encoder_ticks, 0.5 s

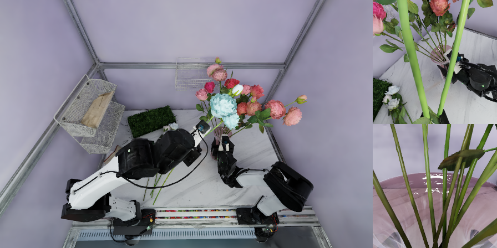R joints 42 89 25 59 47 2, 352 -152 166, 99 -10 -8, -9 -99 4, 68. L joints -73 79 110 -66 -29 -2, 178 15 428, 67 -54 -51, -72 -65 -25, 10. Camera -119 58 888, 63 -1 -78, -1 -100 1
2526,3056,2329,2714,2588,2067,68,1219,2942,3300,1294,1718,2030,10

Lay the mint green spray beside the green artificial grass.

2243,3000,2313,2728,2245,2039,27,1335,3027,3119,1286,1780,1835,0
